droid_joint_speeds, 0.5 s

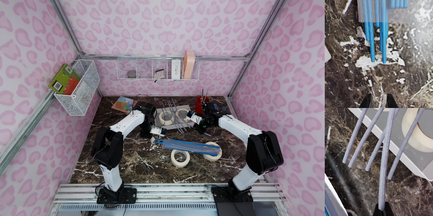R joints 16 97 69 -39 -17 -35, 361 -149 105, 27 38 -89, 81 -58 0, 2. L joints -24 105 82 -65 8 76, 307 141 100, -3 -14 -99, -98 18 1, 18. Camera -104 70 871, 64 -1 -77, -1 -100 0

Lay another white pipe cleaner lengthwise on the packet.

[-0.08, -0.28, -0.27, -0.15, -0.14, -0.38, 1.00, 0.00, 0.00, 0.00, 0.00, 0.00, 0.00, 0.80]
